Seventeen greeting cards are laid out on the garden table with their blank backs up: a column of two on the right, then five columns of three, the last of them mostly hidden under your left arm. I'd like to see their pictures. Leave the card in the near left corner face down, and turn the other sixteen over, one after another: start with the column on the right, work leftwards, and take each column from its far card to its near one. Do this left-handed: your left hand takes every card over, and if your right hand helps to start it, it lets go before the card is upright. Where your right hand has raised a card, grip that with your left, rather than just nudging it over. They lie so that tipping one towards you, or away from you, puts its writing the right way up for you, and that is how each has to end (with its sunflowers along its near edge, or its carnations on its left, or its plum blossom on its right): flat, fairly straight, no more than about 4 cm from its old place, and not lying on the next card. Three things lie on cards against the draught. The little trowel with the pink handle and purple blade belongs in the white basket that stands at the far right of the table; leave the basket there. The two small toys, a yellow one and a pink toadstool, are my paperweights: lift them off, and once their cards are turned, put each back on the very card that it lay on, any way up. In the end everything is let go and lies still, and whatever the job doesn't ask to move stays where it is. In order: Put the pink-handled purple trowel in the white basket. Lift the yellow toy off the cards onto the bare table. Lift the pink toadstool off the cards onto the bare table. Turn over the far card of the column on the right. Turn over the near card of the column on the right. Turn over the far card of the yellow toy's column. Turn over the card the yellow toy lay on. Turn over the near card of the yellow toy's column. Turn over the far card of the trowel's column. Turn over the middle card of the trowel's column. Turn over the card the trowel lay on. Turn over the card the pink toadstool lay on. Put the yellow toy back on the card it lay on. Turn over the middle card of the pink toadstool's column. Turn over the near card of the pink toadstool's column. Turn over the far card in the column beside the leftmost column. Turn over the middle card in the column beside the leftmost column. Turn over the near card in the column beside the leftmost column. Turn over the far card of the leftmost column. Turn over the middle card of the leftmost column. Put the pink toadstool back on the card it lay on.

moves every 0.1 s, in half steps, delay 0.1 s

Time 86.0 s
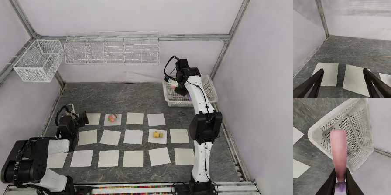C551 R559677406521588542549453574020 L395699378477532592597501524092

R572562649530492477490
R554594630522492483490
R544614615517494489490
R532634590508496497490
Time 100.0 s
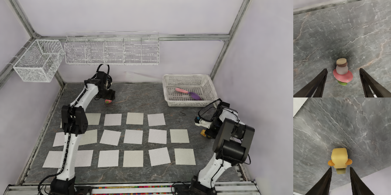C551 R597719351501600502559498581041 L433717423509593537598498480075

R491510487493500504500 L494438487516508502500
R491500487493500504500 L509414477528520498500
R492470488493500504500 L538408460543544495500
R492442488495500503500 L569410463558566492500
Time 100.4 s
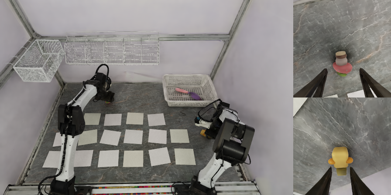C551 R597719351500600501559499581041 L433714416511593536597498476075

R479420495500492510540 L593432459566582491500
R465412495503486515540 L612454455570592493500
R429432492507470532532 L623464450573598494500
R401458492510458544512 L622458449579600495500
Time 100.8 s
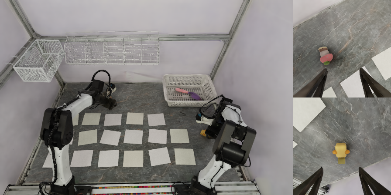C551 R596710352497600502556500583083 L444709404530582548583502444075

R372486493512444557506 L619446448588598494500
R358498497517438564500 L619440444592596493500
R354506495519436567500 L620438438595594491500
R355510497520438569500 L621440432598594491500
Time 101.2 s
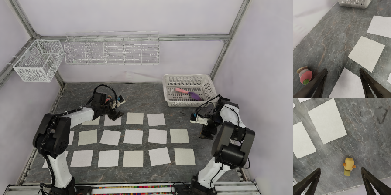C551 R578708352470595505529504596091 L463709390559563550545525414075

R377520497516448559500 L619442426601590489500
R396532496512456553500 L616442421604588490500
R429532495509472538500 L614442418609584486500
R454528500507484524500 L612448412610582484500
